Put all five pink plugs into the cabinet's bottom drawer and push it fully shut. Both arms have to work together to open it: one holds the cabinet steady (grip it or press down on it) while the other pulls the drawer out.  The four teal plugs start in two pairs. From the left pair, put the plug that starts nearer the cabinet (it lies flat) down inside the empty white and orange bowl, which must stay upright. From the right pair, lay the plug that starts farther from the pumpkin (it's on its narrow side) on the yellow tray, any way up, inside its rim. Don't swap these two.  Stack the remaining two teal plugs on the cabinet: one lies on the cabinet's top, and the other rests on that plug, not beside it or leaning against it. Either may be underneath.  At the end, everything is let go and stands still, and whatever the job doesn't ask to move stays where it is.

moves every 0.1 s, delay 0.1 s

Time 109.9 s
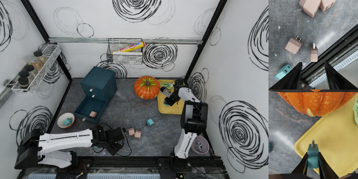C549 R563703391479594526572497569025 L470702308516598509574494433059

R504497503500502498490 L503498497498502497500
R504497503500502498490 L504498497498502497500
R504497503 L503498497498502497500
R504497503500502498490 L503498497498502497500
R504497503500502498490 L504498497498502497500
R503497503 L504498497498502497500
R502498502 L504498497498502497500
L504498497498502497500
L503498497498502497500
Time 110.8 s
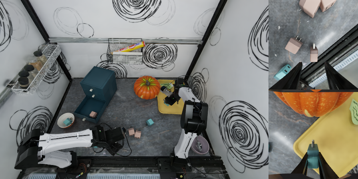C549 R564702392481594527573496568025 L470702308517598509574493433059

L503498497498502497500
L502498498
L501498498
L501498499
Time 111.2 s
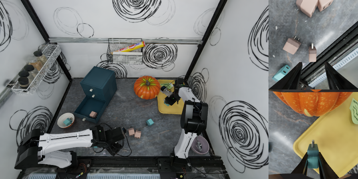C549 R564702392481594527573496568025 L470702307518598507573492432059

L501498499
L501497499
L501497499
L501497499
L501497499
R497507502498499500490 L502502500499500501495
R495514504496498500490 L503507500499500503495
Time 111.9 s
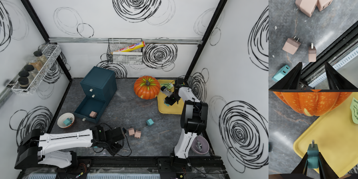C549 R564702392481595526573496568025 L470702307518598507573491432058

R495524503494498500490 L504517501497500507500
R495529501492499501490 L506523502496500509500
R495524499493499501490 L508521503496500509500
R497516500495499501490 L510516503497500507500
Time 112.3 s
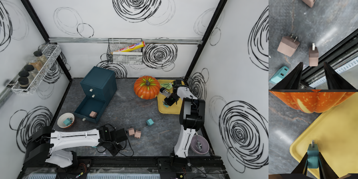C549 R564710393480596519573501568025 L470709307507600503574497432054

R498507499 L509509503498500503500
R497501499 L507505502499500502500
R497501498500499500515 L505501501
R497501498500499500515 L506498501
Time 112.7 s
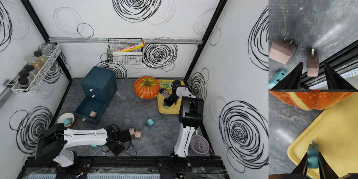C549 R564713393480597517573503568025 L471714307501600501574500432054

R497492498501499500516 L506496502500500499460
R497484498503499500500 L506496502500500498460
R495470495505500500507 L505496502500500499464
R492456492508502501506 L504497501500500499474
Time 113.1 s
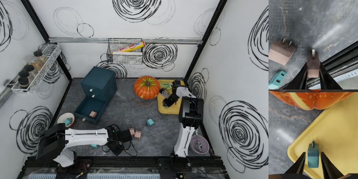C549 R564712393480597517573503568042 L471714308501600501574500432027

R490448491510502501500 L504497501500500499474
R481457480509505504505 L504491501500500497474
R474473469506508507505 L504486501501500495490
R467486461503511509500 L503481501502500494490
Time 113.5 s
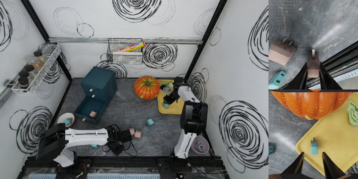C549 R561699391481594527576497565049 L471714308501600501574500432026

R474490474503509508500 L503481501502500494490
R474489480506510509500 L498473503503500492490
R473492479507511510500 L493468505504499490490
R469496470507513511500 L488461507505499488490
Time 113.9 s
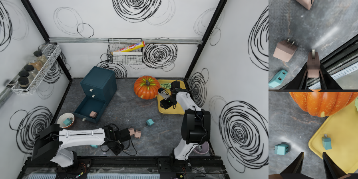C549 R554697380478593529582501558050 L472709308507600503573497432026

R472493479507510509500 L488469506504499491490
R474491483508511510505 L479478513503497496490
R474492483509513510505 L470486519503496500490
R470496474508514510500 L462486525503494500490
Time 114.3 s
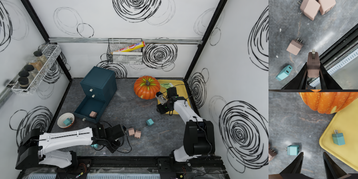C549 R545697371475591534587505549053 L469700311518598508574492434026

R476494480508512508500 L469486519503497500490
R480493485508513508500 L469488519503498501490
R482495486509514508500 L468492521503498502490
R479497480508515507500 L462493526503496503490
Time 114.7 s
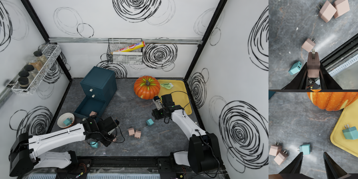C549 R537697362472587540591510540054 L460697319517598511579494439026

R482496484508512506500 L469493520502498502490
R484494487508513506505 L470493519502498502490
R486496488509515507505 L469492520502498502490
R483497483509515507500 L464490524503497502490
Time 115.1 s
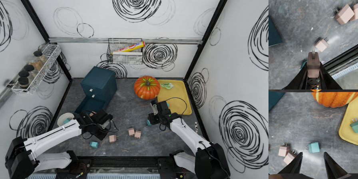C549 R529697355472584546594514533057 L449696327513598514583497444026

R487496488508513506500 L472490519503499501490
R489495491508514506500 L474488520504500500490
R489496491509515506500 L474486523504499500490
R487497486509515506500 L469484529505497500490
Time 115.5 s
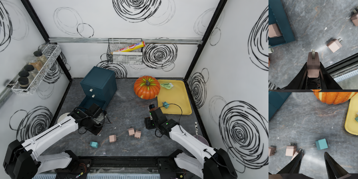C549 R523697348472581551595516525058 L439696333509598515586500449026

R490496490508514506500 L477484524505499500490
R493495493509515506500 L478486524504499500490
R493495492509516506500 L475488525503499501490
R490496488509515506500 L469487531503497501490
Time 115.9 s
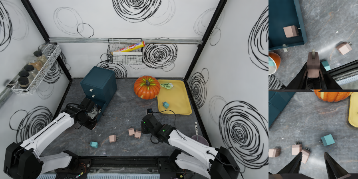C549 R517697342474579556597518518058 L430693341507598519589503454026

R494496493508514506500 L477487525504499500490
R497497494508515505505 L478487525504499500490
R496499493508515504505 L476486527504499500490
R492499488509515504500 L470485533505497501490
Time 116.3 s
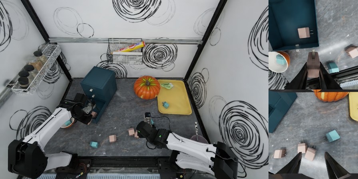C549 R512697337476575562597522512061 L420692348503598520591505459026

R496497492508513504500 L476486527505498500490
R497494495508514505500 L476487527505498500490
R495491496509515506500 L474487529505497501490
R491492493509514505500 L470486534505496501490
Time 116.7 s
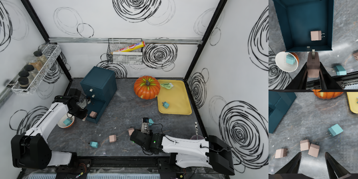C549 R508699331480573566597523505063 L411690356501598521593507464026

R494493494509512504500 L476487529505497501490
R498494496508512503500 L480490527504498501490
R500496498508511503500 L483494524
R499497498508509502500 L484496523502499500490
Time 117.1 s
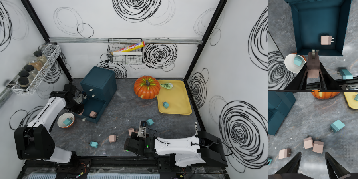C549 R504699327484570570597524498063 L404689363498597522594509468026

R500497499507508501500 L485496521502499500490
R501496500507507501500 L488494519502499500490
R502494502507505501500 L491493515
R504497503506504500500 L494495512
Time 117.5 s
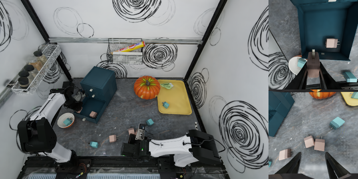C549 R502701325488568572597525493063 L400690368498598521595509469026

R504499504506503498500 L497498510501500500490
R504502503506502497500 L498500510500500500490
R503502503505501497500 L498501511
R503500503505501498500 L498500510500500500490
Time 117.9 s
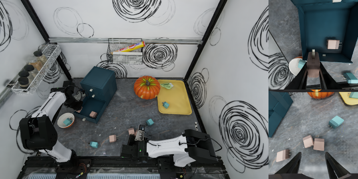C549 R502703325491568573597523491063 L399692370498598519595508469026

R503498504505501499500 L498497509
R502496504505501499500 L498495509
R502495504506501500500 L499493507
R502494504506501500500 L499493506
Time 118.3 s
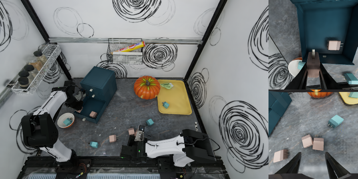C549 R502704325492568573597522490063 L399693370498598517595508469026

R502494504506501500500 L499493506
R502493504505500500500 L498493506
R502494504505500500500 L498493506
R502493504505500500500 L499493506
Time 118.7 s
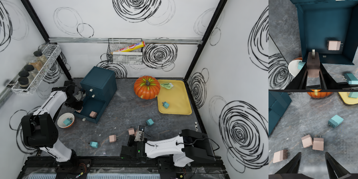C549 R502704325492568573597522490063 L399693371498598517595508469026

R502493504505500500500 L499493506
R502493504505500500500 L499493506
R502493504505500500500 L499493506
R502493504505500500500 L499493506
R502493504505500500500 L499495504
R502494503505500500500 L499498502
R501495502503500500500
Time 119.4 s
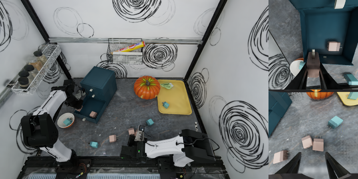C549 R503703325493567574597522490063 L399691372498598519595508469026

R501497501
R501498501
R501498501
R501498501
R501498501
R501498501
R501498501
hold
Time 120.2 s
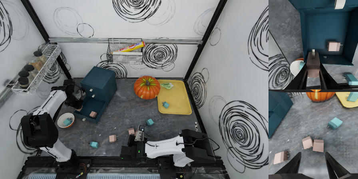C549 R503703326493565575597522491063 L399691372498598519595509469026

hold
hold
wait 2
R502506500500500498507 L499508499498500499490
R503510501500501496507 L499515500495499499490
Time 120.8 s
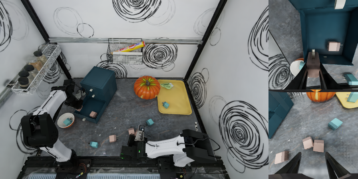C549 R503702326492565576597522491064 L399691372498598519595508469026

R503519502500501492500 L499529499490499498490
R504528502499501488500 L499539499487499498490
R503524501499501490500 L500530499490499498490
R502522502499501491500 L500525499492500498490
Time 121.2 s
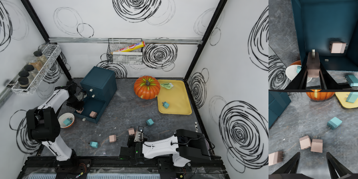C549 R503707326498565576599514491069 L398701372499600508595504469026

R501521502499501491500 L500521500493500498490
R501522502499501490500 L500518502495500499490
R499520501499501491500 L501517500495500499490
R498513501499501494500 L502509499
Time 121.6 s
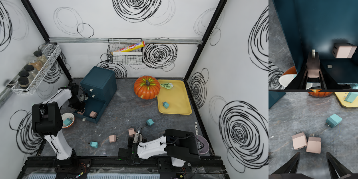C549 R505713326505566575600503491069 L398708372499600500595501469026

R498510501499501496500 L502504500
R501507505499503497500 L502501500500500499514
R504505508499505498500 L502501500500500499508
R505504514499507499500 L502493500503500500507
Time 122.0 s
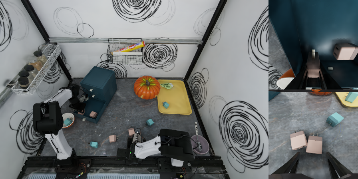C549 R504716327508566575599500489069 L398709372500600499595500469031

R506504517499509499500 L502484500505500500500
R504505514499508499500 L501470498510500501500
R502505509499505499500 L501456495515499501500
R500505505499503499500 L500450493517499501500
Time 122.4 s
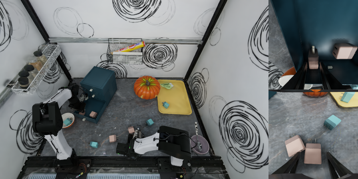C549 R506715332514566574598501481069 L398706372499600503595502469034

R500504503 L500453484518499500500
R499504502 L500461477519499499500
R499505500 L502474476515499498500
R499505500499501499460 L506483477518501494511
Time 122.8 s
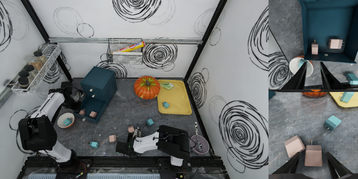C549 R506715332514566574598501480069 L397691367497598522595509472034

R499505499499501499460 L509491478521503491511
R499505499499500499460 L512499475522504490513
R499505499499500499461 L514497479524505490507
R499498500500501502461 L514494488524506491509
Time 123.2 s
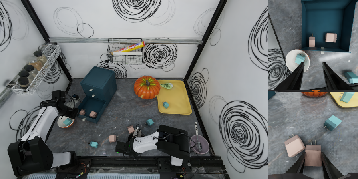C549 R505715332514566574598501480040 L397689357503593537596507474049

R500490499500501504461 L512495492522506491505
R495476501501499509490 L511495495518506492506
R490463503502497514490 L511496497515506493500
R490464503502496513490 L511496498512505495500
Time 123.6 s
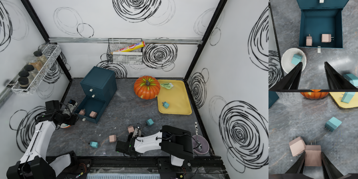C549 R504711333509566575598508481040 L399689352511584552596504473058

R482475507501492507490 L510497498511504496500
R474486511500488501490 L509498498510504496500
R463489515500485500490 L507498497510503496500
R465490511500487501490 L507498499508503497500
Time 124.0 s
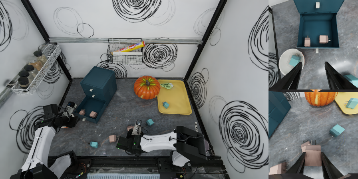C549 R500701335499564577598516488040 L400689350514580558596503472059

R459492512499486501490 L507498499507503497505
R455496512499484499490 L507498499507504497505
R449497515499482499490 L506499498507503497500
R458498511499485500490 L507499498507503498500
